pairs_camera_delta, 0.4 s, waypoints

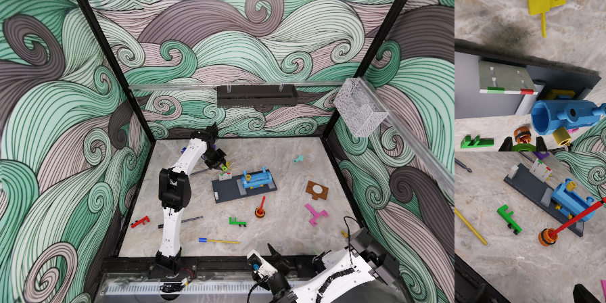R 125 362 651, -26 -34 91, 70 -71 -6, 69. L -21 81 935, 44 57 69, 73 -68 9, 21. Camera 905, -2 -64 -77

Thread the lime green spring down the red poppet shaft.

R: position x=+0 y=-1 z=-1 rotation rx=-0.3 ry=+0.2 rz=+0.2 grip=+1 | L: position x=+47 y=+10 z=-79 rotation rx=-12.3 ry=+6.0 rz=-9.2 grip=-5
